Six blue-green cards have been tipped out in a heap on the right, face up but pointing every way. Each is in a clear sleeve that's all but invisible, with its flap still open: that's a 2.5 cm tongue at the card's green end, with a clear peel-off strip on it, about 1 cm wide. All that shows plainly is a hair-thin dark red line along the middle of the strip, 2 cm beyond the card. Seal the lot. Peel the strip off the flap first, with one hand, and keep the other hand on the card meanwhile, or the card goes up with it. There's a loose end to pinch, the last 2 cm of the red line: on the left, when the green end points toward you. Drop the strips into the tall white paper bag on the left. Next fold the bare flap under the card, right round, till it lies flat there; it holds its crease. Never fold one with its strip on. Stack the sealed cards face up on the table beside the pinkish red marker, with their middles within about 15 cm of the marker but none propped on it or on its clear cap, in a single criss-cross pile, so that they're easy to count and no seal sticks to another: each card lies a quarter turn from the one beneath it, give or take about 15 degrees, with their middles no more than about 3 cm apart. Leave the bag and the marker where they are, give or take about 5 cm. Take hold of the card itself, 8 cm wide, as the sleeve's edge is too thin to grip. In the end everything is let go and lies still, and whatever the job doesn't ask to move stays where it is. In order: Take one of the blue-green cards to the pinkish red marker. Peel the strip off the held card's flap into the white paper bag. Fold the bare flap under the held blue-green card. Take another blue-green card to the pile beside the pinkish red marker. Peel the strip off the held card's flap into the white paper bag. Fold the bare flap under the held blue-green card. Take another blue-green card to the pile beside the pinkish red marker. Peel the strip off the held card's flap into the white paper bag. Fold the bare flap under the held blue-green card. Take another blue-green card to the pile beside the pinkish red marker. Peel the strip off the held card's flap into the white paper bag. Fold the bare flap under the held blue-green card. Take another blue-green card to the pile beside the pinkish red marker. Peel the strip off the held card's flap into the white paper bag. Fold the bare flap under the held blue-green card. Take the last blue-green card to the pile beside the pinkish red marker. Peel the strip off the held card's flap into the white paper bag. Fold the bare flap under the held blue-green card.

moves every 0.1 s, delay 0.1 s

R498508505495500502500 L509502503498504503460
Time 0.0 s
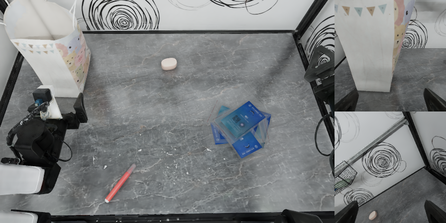C562 R590597332511508599583555487092 L428648342499513599600500501094

R496516510491499505500 L519503505496508506460
R492537520479499511500 L542506509492518513460
R487549527470499515500 L561507512489526518470
R481559526463500517500 L575508507486534523479
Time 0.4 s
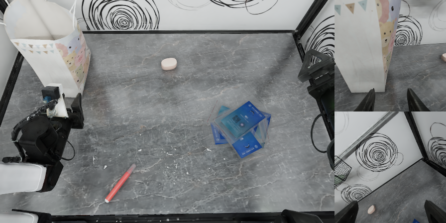C562 R588607338507526596578558478092 L437648345511517598599509488031

R478569521457502518500 L581512500484538527493
R475578510453504517500 L581514486484540529500
R474577501451506515500 L581516475484542530500
R473578488448508511500 L575514462485544529500
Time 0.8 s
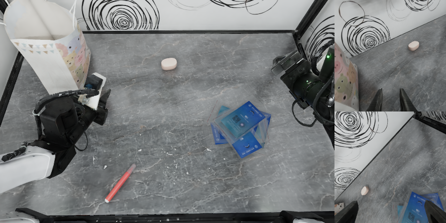C562 R580631346498568573568554451092 L464647345541533585582529450025

R473578478445510508500 L570509453487545529500
R474574466445511503500 L562503442489545526500
R476570458444511500500 L557499434490545525500
R484557458454510497500 L546496429491544522500
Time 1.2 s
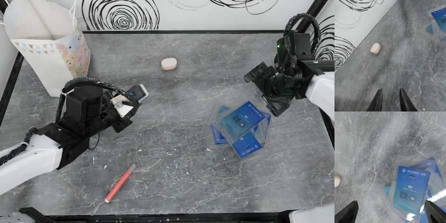C562 R569655342495596528561525425092 L486644331563551559543540419025

R491545462464508495500 L537494427492543521500
R498526471478506495500 L523496437493535517500
R501513482487504496500 L514498447494527513500
R502503491493503497500 L504502465495517508500
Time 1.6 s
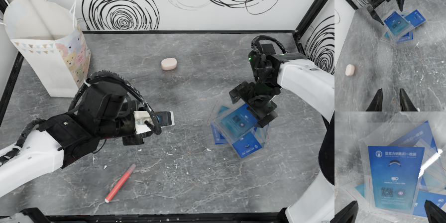C562 R566667335497600501557503418092 L497640314570564532504541409025

R502500493495502497500 L499503478496510505500
R502500493495501497500 L499500488497506502500
R502500494496500497500 L500496492498504501500
R502500494496500497500 L502494494499503500500
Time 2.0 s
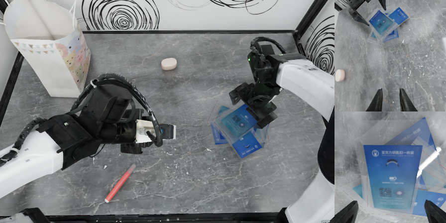C562 R566667335497600501556503417092 L496642310568568526496539408025

R502500494496500497500 L502493495
R502500495496500497500 L502494496
R501501496497500498500 L502496497
R501501497 L501498498
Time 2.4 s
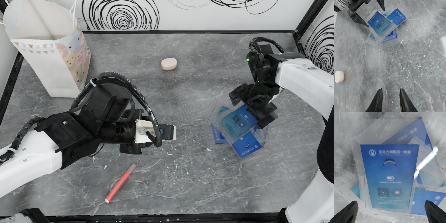C562 R567667334499600499556499417092 L496641309569568524495538408025

R501500498
hold
hold
hold
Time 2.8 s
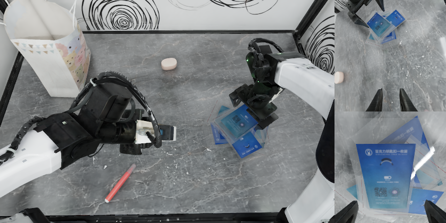C562 R567668333500600497556497417092 L497641309569568523494538408025

hold
R500502502
R500504503
R501507506
R502511509500500500500
R502510510
R503508511
R503507508
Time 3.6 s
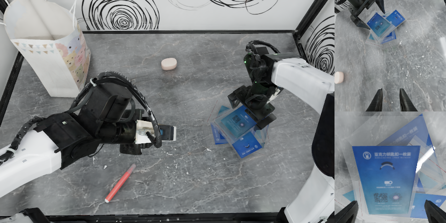C562 R567671334500600494556495417092 L497641309569568523494538408025

R502507508
R502508506
R503509504
R503508502
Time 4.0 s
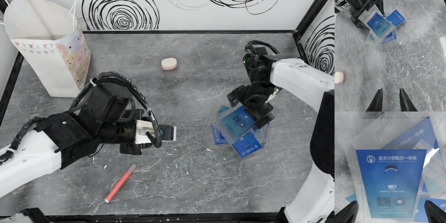C562 R567672335500600496556497417092 L497641309569568523494538408025

R503508501
R503508499
R503508498
R503509498
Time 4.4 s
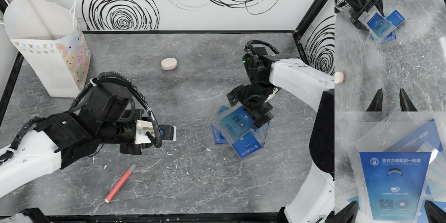C562 R567673336500600497556498417092 L497641309569568523494538408025

R503511497
R504512497
R504512497
R503510498
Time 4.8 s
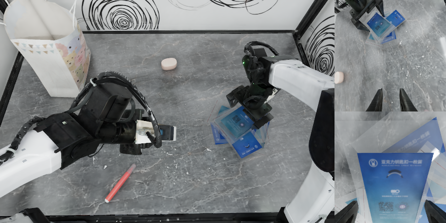C562 R567674336500600497556497417092 L497641309569568523494538408025

R503508498
R503507498
R504506498
R503506497
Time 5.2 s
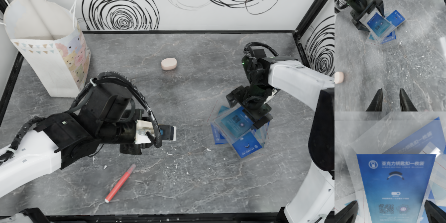C562 R567674336500600497556498417092 L497641309569568523494538408025

R503506497
R502505497
R502503499
hold
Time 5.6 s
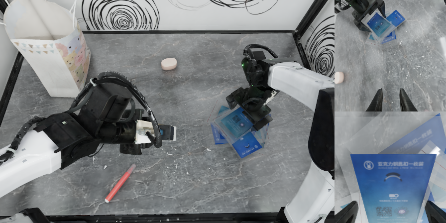C562 R567676335500600497556497417092 L497641309569568523494538408025

hold
hold
hold
hold
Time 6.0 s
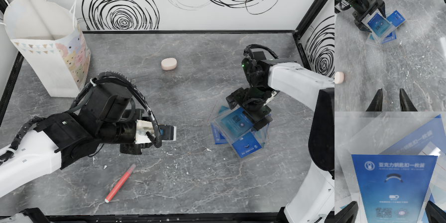C562 R567676336500600497557497418092 L497640309569568523494538408025

hold
hold
R500500500499500500472
R500500500499500501472
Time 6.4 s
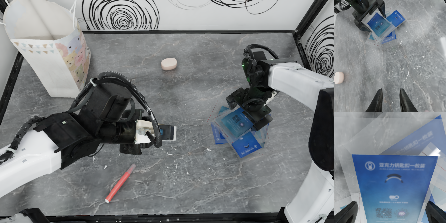C562 R567676336500600497557498418080 L497640309569568523494538408025

R500500499499500501485
R499499500499500500487
R499499500499500500487
R499499500499500500487
R499495500
